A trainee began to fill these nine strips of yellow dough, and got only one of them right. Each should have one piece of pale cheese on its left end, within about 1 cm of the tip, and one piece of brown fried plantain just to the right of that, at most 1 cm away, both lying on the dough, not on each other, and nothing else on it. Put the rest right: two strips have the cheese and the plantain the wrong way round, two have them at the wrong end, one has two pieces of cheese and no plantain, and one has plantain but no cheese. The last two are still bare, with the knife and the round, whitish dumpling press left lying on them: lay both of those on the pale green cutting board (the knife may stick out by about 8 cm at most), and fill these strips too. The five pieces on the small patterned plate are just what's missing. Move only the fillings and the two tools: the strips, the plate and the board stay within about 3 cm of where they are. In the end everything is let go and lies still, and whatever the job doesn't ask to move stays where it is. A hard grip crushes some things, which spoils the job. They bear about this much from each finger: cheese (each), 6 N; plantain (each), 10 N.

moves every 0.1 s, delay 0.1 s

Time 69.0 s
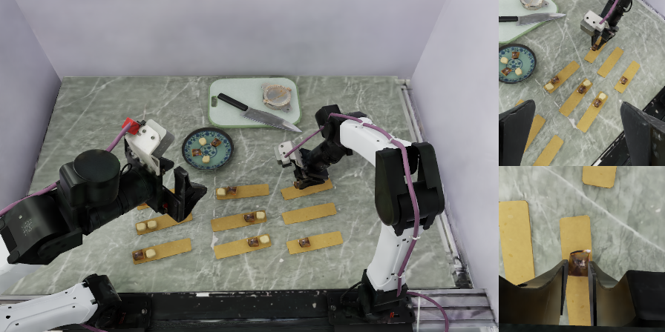C559 R540728375443581488480500598021 L478651338566532568574486435088

R496503494496499505500
R496501493496499505500
R496500493496499504500
R496500493496499504500
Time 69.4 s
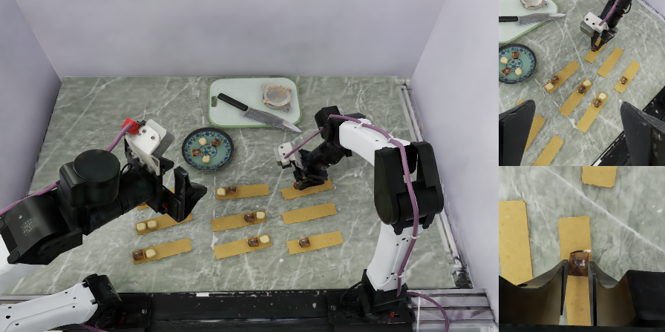C559 R540729376442581488480500598021 L478651338566532568574486435088

R497500493496499504500
R497500493496499504500
R498500495497499503500
R499500495497500501500
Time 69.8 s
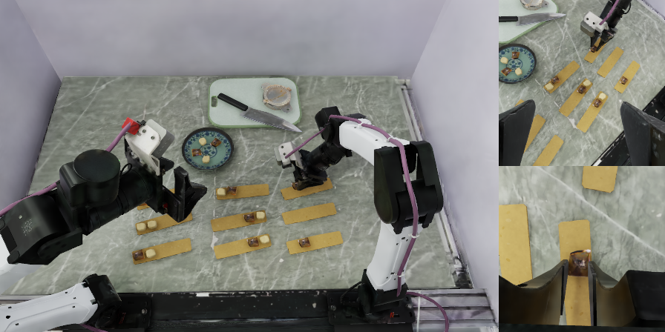C559 R539729375440579487479500598021 L478651338566532568574486435088

R500500496
R501499497
hold
hold
